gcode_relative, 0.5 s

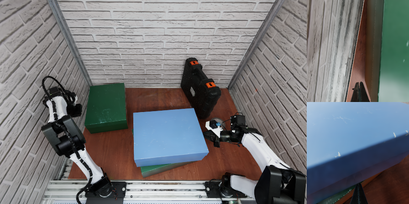R 233 -194 170, 27 85 -44, 95 -31 -1, 0. L 383 525 137, 32 -1 -95, 19 -98 8, 0. Camera -121 73 883, 63 -1 -78, 0 -100 1

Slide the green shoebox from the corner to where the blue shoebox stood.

T2 G91 G1 X11.8 Y-15.3 Z-26.9 A2.6 B-4.2 C-15.3 S0.0
